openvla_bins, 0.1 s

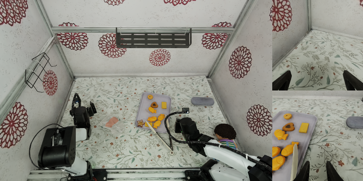R 265 177 876, 0 -31 95, 100 -1 0, 31. L -334 97 919, -34 -50 80, 93 -31 20, 93. Camera 877, 0 -65 -76

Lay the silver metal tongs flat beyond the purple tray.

114 136 120 119 125 129 81 128 128 128 128 128 128 255
